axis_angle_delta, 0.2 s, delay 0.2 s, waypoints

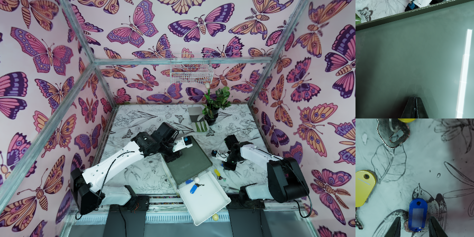R 192 -253 21, 2 6 -100, 89 -45 -1, 35. L 177 36 223, 13 -58 -80, -98 -21 -1, 0. Camera -153 47 902, 64 0 -77, -1 -100 -1

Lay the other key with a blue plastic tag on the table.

right position: -3.5 0.4 8.2; rotation: 0.21 -0.98 0.03 0.8; gripper: 3.6
left position: -0.3 0.5 -0.4; rotation: 0.79 0.59 0.17 1.7
